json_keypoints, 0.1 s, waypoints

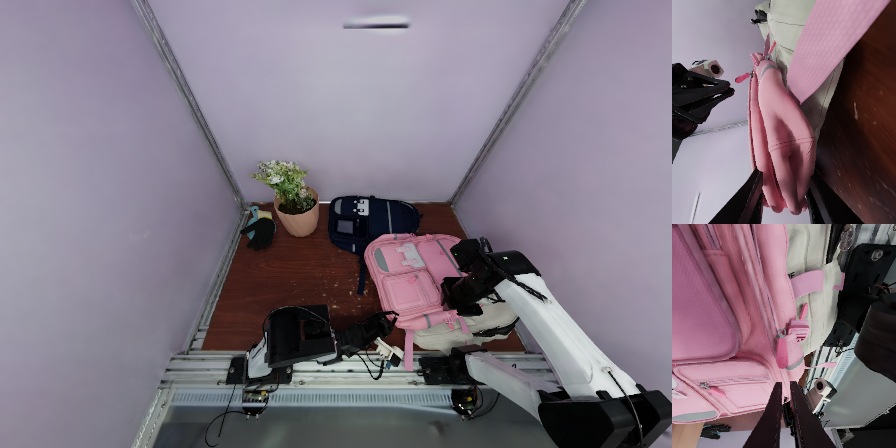R 147 -267 165, -4 9 -100, -100 -3 4, 6. L 143 -121 84, 50 -86 -12, 12 21 -97, 33. Camera -51 61 790, 64 1 -77, 0 -100 -1
{"right": {"points": [152.3, -277.7, 284.6, 160.7, -267.0, 164.6, 134.2, -267.8, 165.6]}, "left": {"points": [82.6, -17.8, 98.3, 146.0, -115.1, 58.2, 139.8, -125.9, 109.4]}}

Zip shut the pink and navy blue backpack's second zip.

{"right": {"points": [160.4, -289.2, 274.9, 170.3, -281.9, 154.8, 144.7, -282.9, 155.4]}, "left": {"points": [84.5, -16.4, 95.5, 146.1, -116.2, 68.3, 144.0, -120.8, 87.7]}}
